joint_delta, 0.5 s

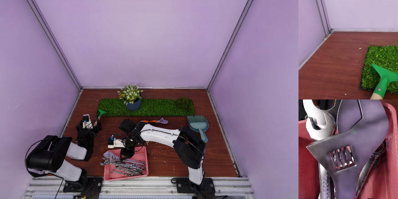R joints 59 107 77 -41 -34 -23, 128 95 99, -35 50 -79, 93 8 -36, 33. L joints -6 90 8 74 -22 4, 344 335 115, 95 28 -14, 27 -96 -12, 93. Camera -132 -65 886, 65 1 -76, 1 -100 -1

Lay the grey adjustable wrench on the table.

R513536511494496496501
